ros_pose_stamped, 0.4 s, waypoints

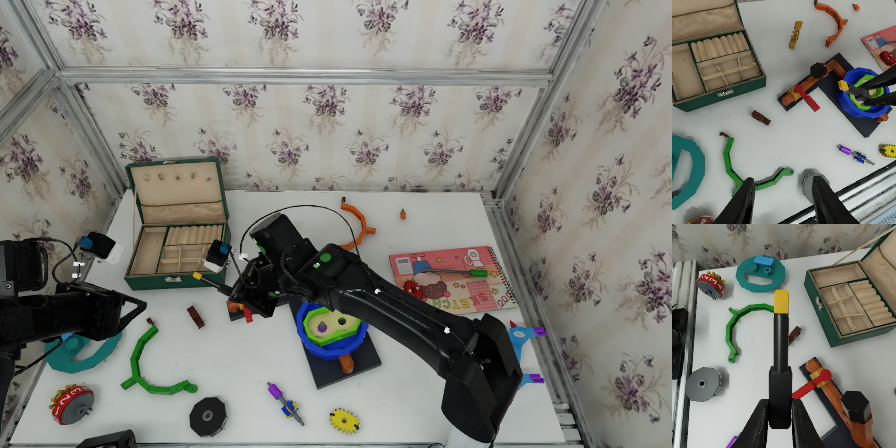R 261 109 230, 16 73 -66, 98 -21 1, 16. L 209 272 282, 57 -33 -75, -33 -93 16, 41. Camera -113 -62 867, 65 -1 -76, 0 -100 2
right_pose: {position: {x: 0.2608, y: 0.1093, z: 0.2295}, orientation: {x: -0.709, y: -0.572, z: -0.323, w: 0.256}}
right_gripper: {position: 0.0155}
left_pose: {position: {x: 0.2094, y: 0.2715, z: 0.2824}, orientation: {x: 0.926, y: -0.133, z: 0.328, w: 0.132}}
left_gripper: {position: 0.0411}

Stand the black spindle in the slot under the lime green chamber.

right_pose: {position: {x: 0.2529, y: 0.0997, z: 0.2528}, orientation: {x: -0.603, y: -0.646, z: -0.325, w: 0.336}}
right_gripper: {position: 0.0000}
left_pose: {position: {x: 0.1915, y: 0.2193, z: 0.3224}, orientation: {x: 0.879, y: -0.229, z: 0.356, w: 0.219}}
